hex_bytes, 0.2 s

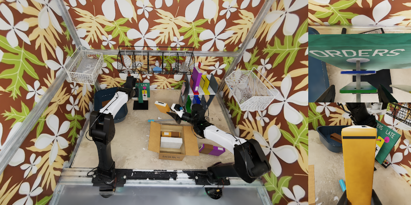R 102 662 468, -83 22 51, 45 -28 85, 25. L -155 696 664, -2 72 70, 100 1 2, 55. Camera 880, 1 77 63, 100 -1 0

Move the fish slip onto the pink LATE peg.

800800800800800800FFF7FE8007FC80080080066B
